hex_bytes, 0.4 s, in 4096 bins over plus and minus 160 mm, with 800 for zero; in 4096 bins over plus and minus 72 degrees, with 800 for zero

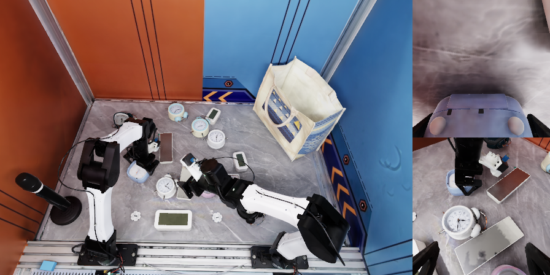R -44 810 393, -66 55 51, 61 0 79, 93. L -253 941 485, -10 98 -19, 87 -1 -49, 94. Camera 964, 2 82 57, 100 -3 0

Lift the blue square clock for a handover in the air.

7F18108037FC7FD8050007F68058057FF7F2801000
